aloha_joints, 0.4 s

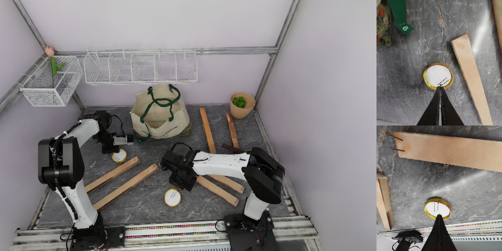R joints 59 95 61 -47 -2 91, 161 -29 70, 4 16 -99, -54 -83 -16, 0. L joints 0 111 82 -58 8 82, 371 278 71, 5 -14 -99, -99 -13 -3, 1. Camera -135 -24 855, 63 -7 -77, -10 -99 2
[-0.006, 1.934, 1.436, -1.011, 0.145, 1.430, 0.01, 1.021, 1.651, 1.067, -0.818, -0.042, 1.589, 0.00]

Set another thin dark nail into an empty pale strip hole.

[0.119, 1.819, 1.229, -0.858, 0.525, 1.455, 0.00, 1.016, 1.497, 0.894, -0.620, 0.173, 1.261, 0.00]
